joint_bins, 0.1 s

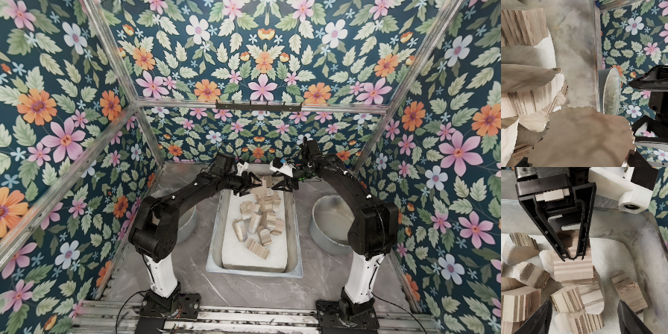R joints 17 111 104 -53 -46 -60, 404 -55 237, 10 78 -61, 99 -4 11, 58. L joints -21 104 78 -14 45 -47, 398 17 205, 22 -85 -48, -9 -50 86, 58. Camera -118 34 865, 69 2 -72, 4 -100 1

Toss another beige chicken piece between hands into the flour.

128 129 129 128 127 128 163 128 128 128 128 129 128 156
